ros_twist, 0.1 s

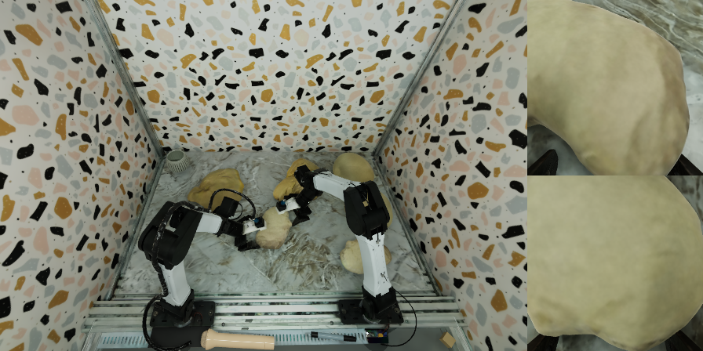R 359 -70 19, -19 45 -88, 92 39 0, 82. L 267 68 14, 2 -75 -66, -100 -4 1, 83. Camera -127 62 878, 64 -2 -77, -1 -100 2

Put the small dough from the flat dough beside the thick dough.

right_twist: {linear: {x: -0.011, y: 0.010, z: 0.021}, angular: {x: 0.06, y: 0.06, z: -0.01}}
right_gripper: {position: 0.082}
left_twist: {linear: {x: 0.057, y: -0.025, z: 0.040}, angular: {x: -0.08, y: -0.33, z: 0.01}}
left_gripper: {position: 0.082}
